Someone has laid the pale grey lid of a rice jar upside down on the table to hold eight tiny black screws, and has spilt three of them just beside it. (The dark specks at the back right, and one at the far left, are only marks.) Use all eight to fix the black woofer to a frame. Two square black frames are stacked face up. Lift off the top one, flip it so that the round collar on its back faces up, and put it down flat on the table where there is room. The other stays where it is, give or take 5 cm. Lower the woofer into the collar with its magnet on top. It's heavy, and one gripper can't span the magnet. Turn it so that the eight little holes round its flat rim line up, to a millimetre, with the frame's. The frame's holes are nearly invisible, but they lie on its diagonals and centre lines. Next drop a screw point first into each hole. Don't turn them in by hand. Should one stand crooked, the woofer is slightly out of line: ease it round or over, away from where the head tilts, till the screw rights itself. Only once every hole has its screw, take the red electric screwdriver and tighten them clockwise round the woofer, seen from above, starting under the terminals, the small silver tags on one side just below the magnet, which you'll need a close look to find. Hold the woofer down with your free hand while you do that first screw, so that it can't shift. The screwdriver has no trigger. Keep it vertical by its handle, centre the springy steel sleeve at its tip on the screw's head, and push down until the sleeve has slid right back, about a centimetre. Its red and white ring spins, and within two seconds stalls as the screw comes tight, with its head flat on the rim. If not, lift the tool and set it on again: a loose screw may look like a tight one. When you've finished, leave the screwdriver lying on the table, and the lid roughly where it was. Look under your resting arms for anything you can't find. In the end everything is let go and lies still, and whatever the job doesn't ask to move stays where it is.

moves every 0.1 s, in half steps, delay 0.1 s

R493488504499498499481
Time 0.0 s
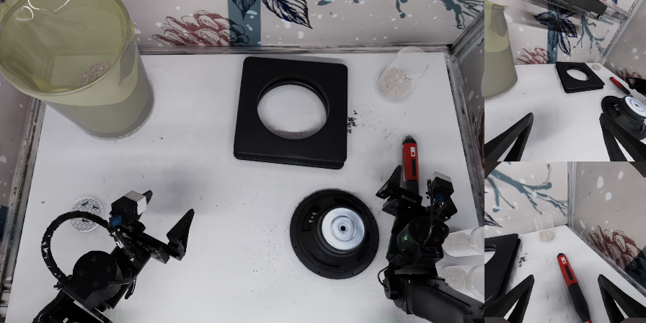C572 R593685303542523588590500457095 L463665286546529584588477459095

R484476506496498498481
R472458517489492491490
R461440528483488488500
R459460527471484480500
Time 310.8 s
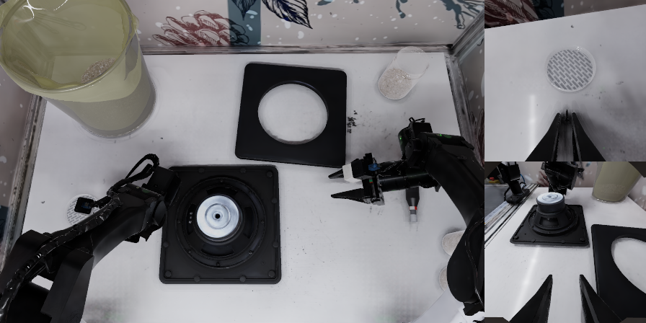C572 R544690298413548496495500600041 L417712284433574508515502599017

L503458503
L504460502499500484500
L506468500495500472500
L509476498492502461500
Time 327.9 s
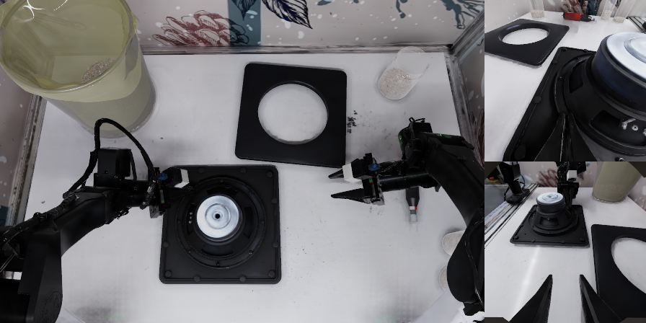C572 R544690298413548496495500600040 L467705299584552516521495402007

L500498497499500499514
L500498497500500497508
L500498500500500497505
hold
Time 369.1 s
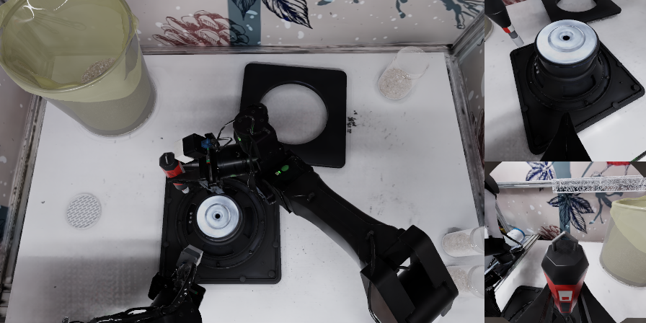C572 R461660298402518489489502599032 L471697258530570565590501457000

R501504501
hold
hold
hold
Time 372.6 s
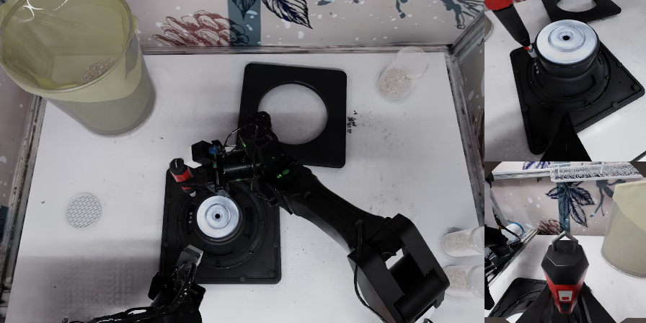C572 R463671299403519489489503599032 L471697258530570565590501457000

R503546500492502494490
R503544500490504493490
R504548499488504490490
R504554499486504488490
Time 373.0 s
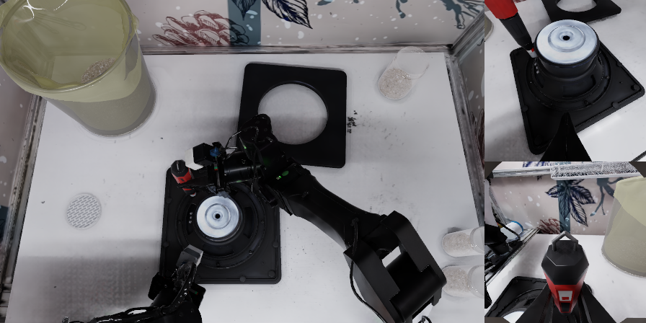C572 R463673298402519489489503599032 L471697258530570565590501457000

R504560499485504487490
R506566497484506485490
R506572497481506485490
R507574496479506484490
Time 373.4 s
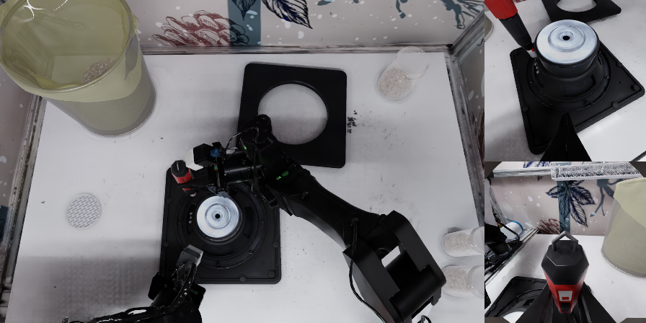C572 R463673298402518489489501599032 L471697258530570565590501457000

R509574498478506482490
R507574496478506482490
R507574496477506481490
R509574498477506481490
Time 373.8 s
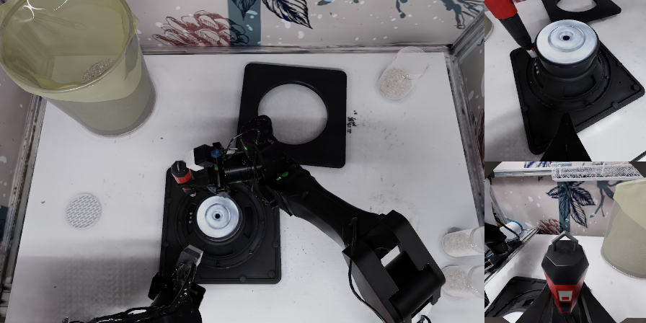C572 R463673298402518489489501599032 L471697258530570565590501457000

R507574496477506481490
R509574498478506482490
R507574496478506482490
R507574496477506481490
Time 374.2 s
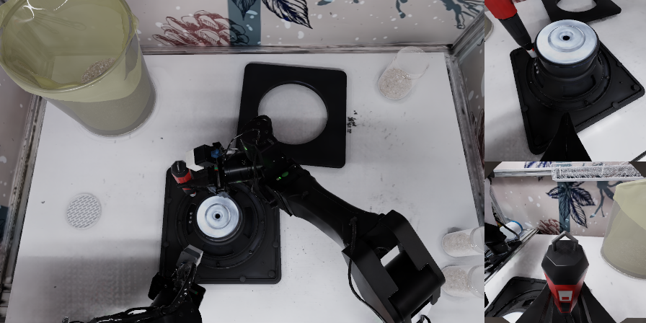C572 R463673299402517489489500599032 L471697258530570565590501457000

R507574496477506481490
R507574496477506481490
R509574495477508481490
R507574496475508479490
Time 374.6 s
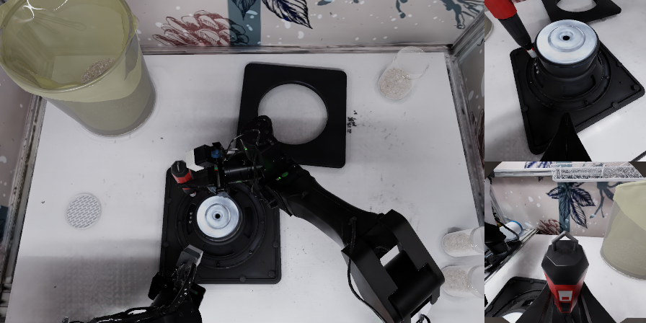C572 R463673299402517489489500599032 L471697258530570565590501457000

R509574495475508479490
R509572495475506479490
R507570496477506481490
R507570496477506481490
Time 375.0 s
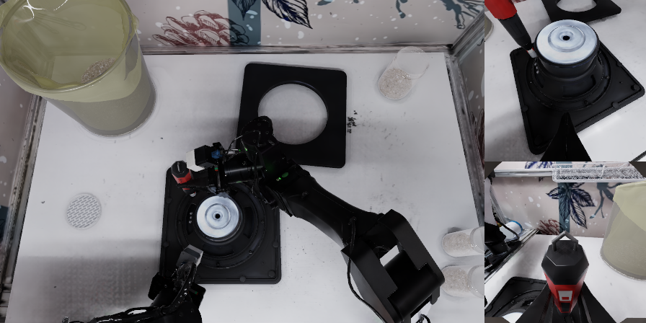C572 R463673298402517489489499599032 L471697258530570565590501457000

R507572496477506481490
R507570496477506481490
R507572496475508479490
R507572496475508479490
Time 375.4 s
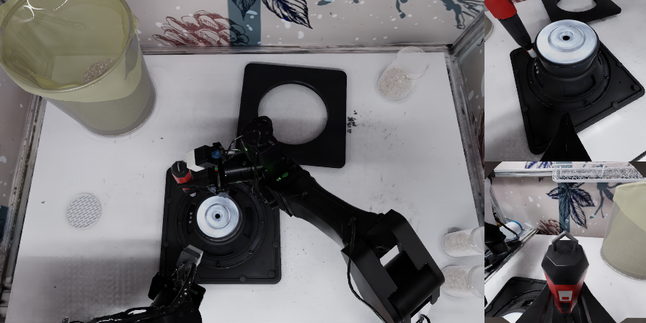C572 R463673298402517489489499599032 L471697258530570565590501457000

R509572495475508479490
R507572496477508481490
R509572495477508481490
R507572496477508481490
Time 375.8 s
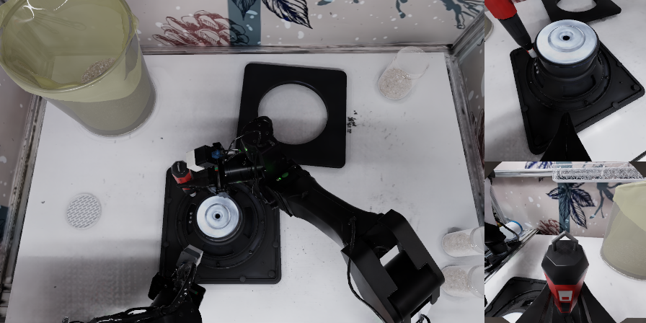C572 R463673298402516489489499599032 L471697258530570565590501457000

R507572496475508479490
R507572496475506479490
R507572496475508479490
R507570496475506479490
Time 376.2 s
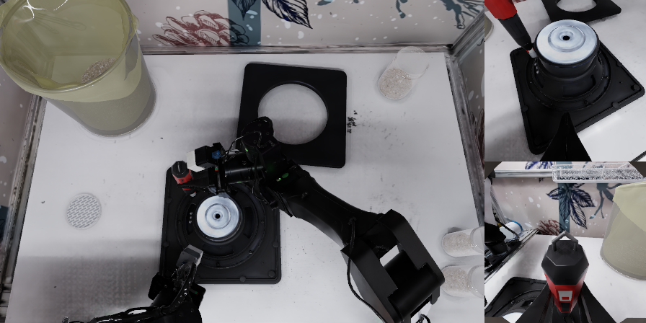C572 R463673298402516489489499599032 L471697258530570565590501457000

R507572496475506479490
R507572496475506479490
R507570496475508479490
R507570496475506479490
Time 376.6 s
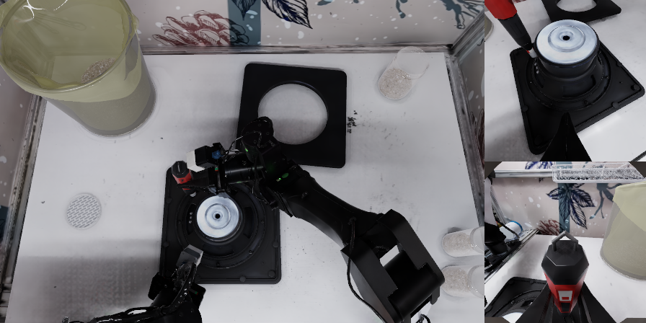C572 R463673298402516489489499599032 L471697258530570565590501457000

R507572496475506479490
R507572496475508479490
R507572496475508479490
R507572496475506479490
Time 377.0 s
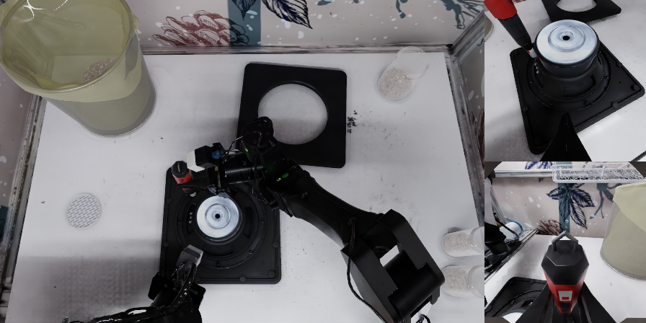C572 R463673298402516489489499599032 L471697258530570565590501457000

R507570496475506479490
R507572496475506479490
R507572496475506479490
R507572496475506479490
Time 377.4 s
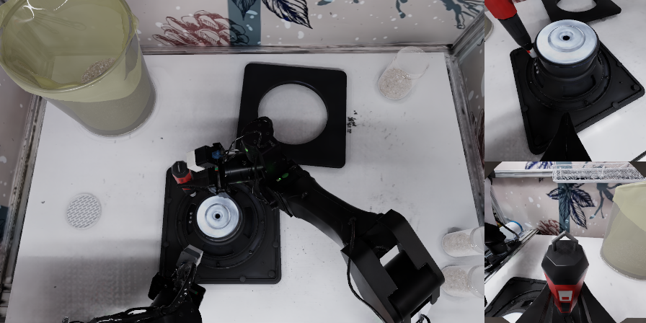C572 R463673298402516489489499599032 L471697258530570565590501457000

R507570496475506479490
R507570496475506479490
R507572496475508479490
R507572496475506479490
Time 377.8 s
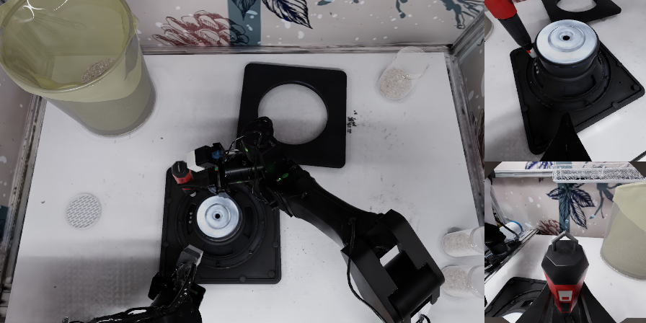C572 R463673298402516489489499599032 L471697258530570565590501457000

R507570496475506479490
R507570496475508479490
R507572496475506479490
R507572496475506479490
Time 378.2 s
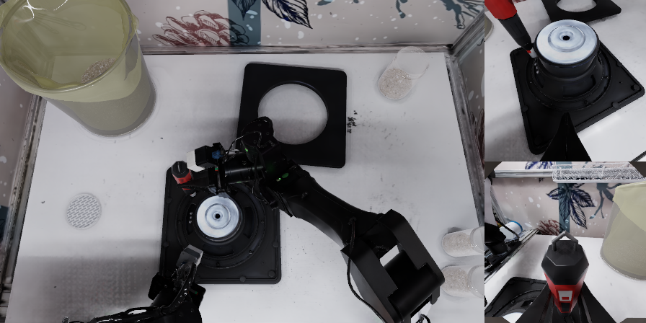C572 R463673298402516489489499599032 L471697258530570565590501457000

R507570496475506479490
R507572496475506479490
R507572496475506479490
R507570496475506479490
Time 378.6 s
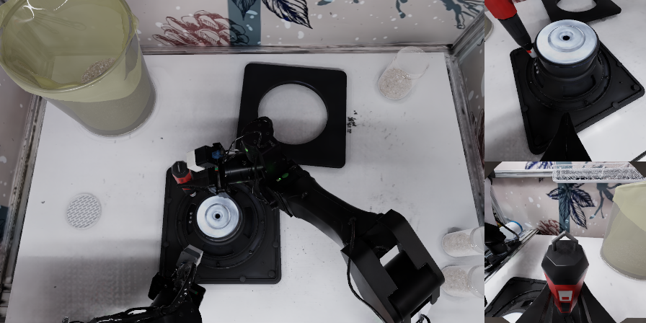C572 R463673298402516489489499599032 L471697258530570565590501457000

R507572496475506479490
R507572496475508479490
R507570496475506479490
R507570496475506479490
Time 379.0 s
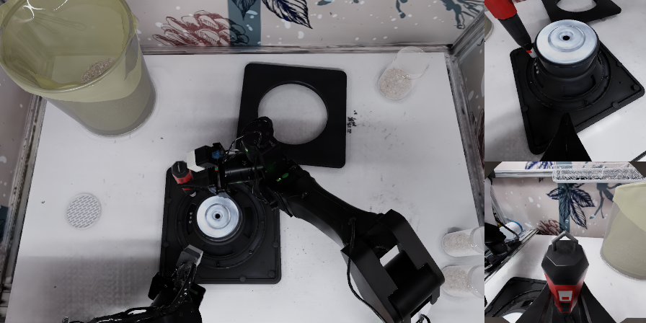C572 R463673298402516489489499599032 L471697258530570565590501457000

R507572496475506479490
R507572496475506479490
R507572496475506479490
R507570496475508479490
R507572496475506479490
R507570496475506479490
R507572496475506479490
R507572496475506479490
R507570496475508479490
R507570496475506479490
R507572496475506479490
R507572496475506479490
R507572496475506479490
R507570496475506479490
R507570496475506479490
R507570496475506479490
R507572496475506479490
R507572496475506479490
R504534499488504490490
R501498501499502499490
R501480501497500497490
R498462504495500494490
R500464506495500494490
R500466506
R501466504
R501466504
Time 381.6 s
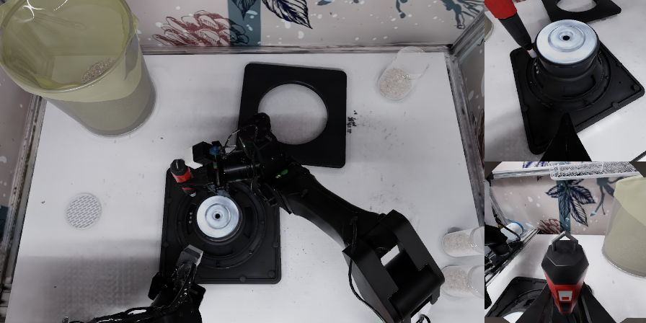C572 R463673299403519488488504599032 L471697258530570565590501457000

R501466501
R500466503
R500466503
R500466503507502505490
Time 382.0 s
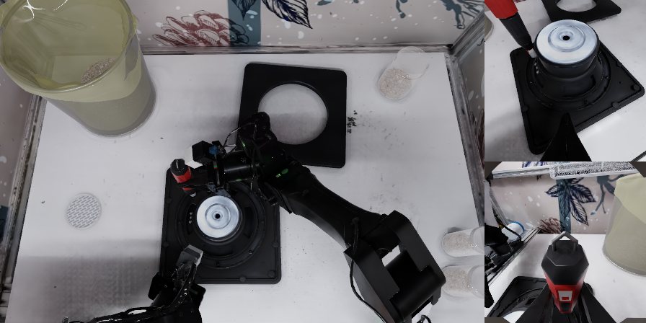C572 R463673299403520487488506599032 L471697258530570565590501457000

R498468504508502506490
R498474504507502505490
R498484504506502503490
R498490504
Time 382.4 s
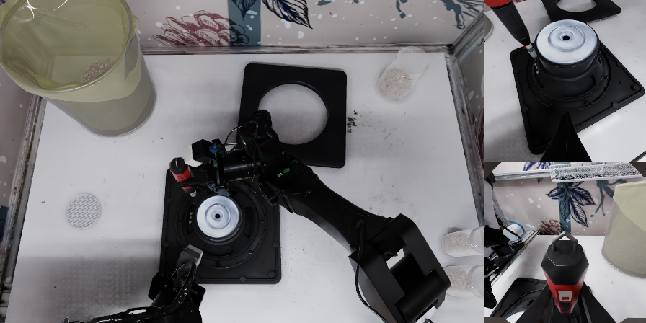C572 R463670299403520488489504599032 L471697258530570565590501457000

R498490504
R497490503
R499490501
R499490501
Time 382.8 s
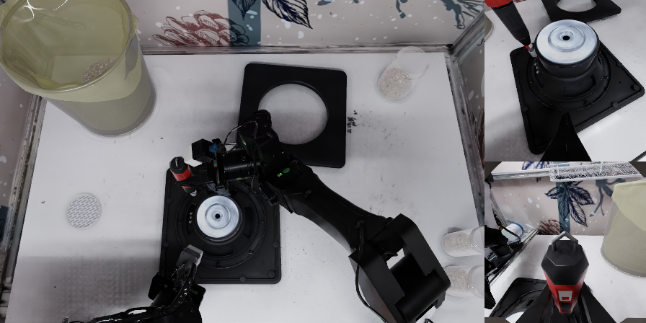C572 R463670299403520489489504599032 L471697258530570565590501457000

R499490501
R499490501
R499492501
R500496500
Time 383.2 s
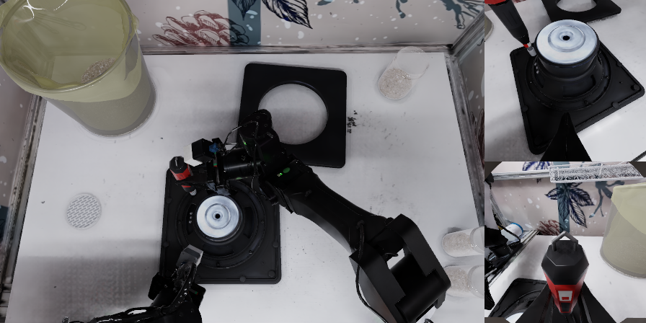C572 R463669299402519489489503599032 L471697258530570565590501457000

hold
hold
hold
hold
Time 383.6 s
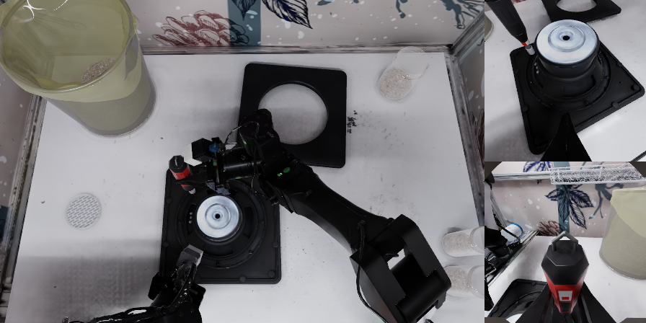C572 R463669299402518489489502599032 L471697258530570565590501457000

R497508500
R494514500
R494514500
R496516501
R496522501
R496528501
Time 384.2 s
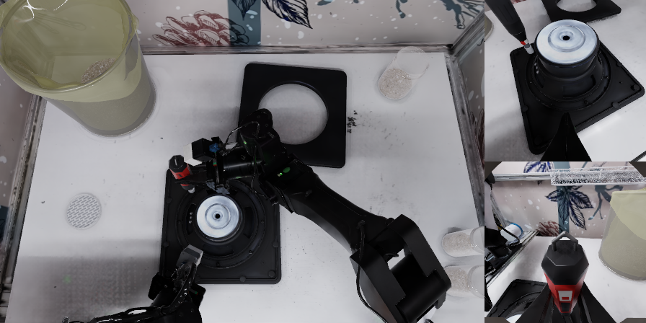C572 R463668299402518489489500599032 L471697258530570565590501457000

R497548500492502494490
R500564500486502491490
R501572499485502489490
R503582497482502487490
